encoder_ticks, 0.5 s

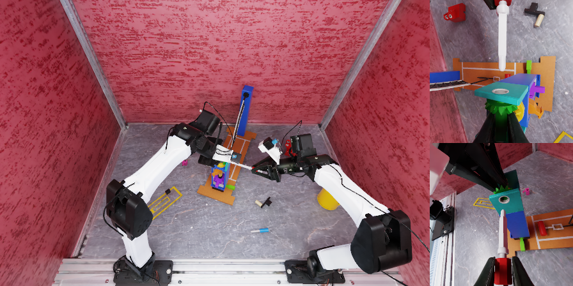R joints 12 81 63 -34 -56 -26, 299 -99 225, 16 87 -46, 89 -33 -32, 17. L joints -33 102 103 -62 15 78, 341 31 236, 24 -47 -85, -85 32 -42, 13. Camera -127 61 893, 64 -1 -77, 0 -100 1
2188,2975,2762,1665,1415,1754,17,1677,3214,3225,1340,2223,2941,13

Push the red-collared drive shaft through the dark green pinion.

2213,2992,2771,1698,1431,1788,0,1680,3216,3229,1341,2225,2944,0
